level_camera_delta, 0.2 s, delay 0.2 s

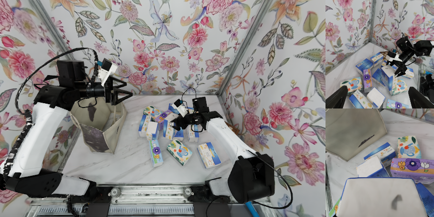R 58 582 388, -76 58 29, 55 32 77, 77. L -156 345 393, 86 31 39, 46 -16 -87, 94. Camera 793, 0 77 64, 100 0 0

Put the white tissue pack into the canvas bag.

R510424531467547540493 L500500500500500500501
